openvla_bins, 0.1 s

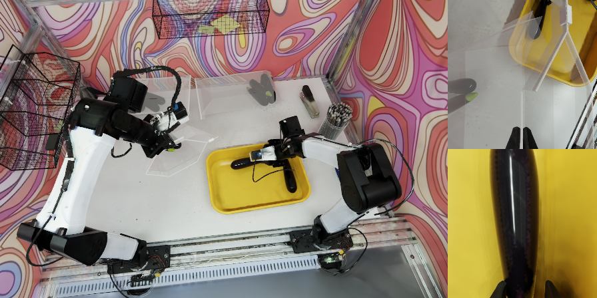R 155 33 938, -51 23 83, -17 -97 16, 33. L -150 -14 676, 44 23 87, 52 72 -46, 1. Camera 865, -3 -50 -86

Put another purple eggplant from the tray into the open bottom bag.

128 128 128 128 128 128 92 128 128 128 128 128 128 0
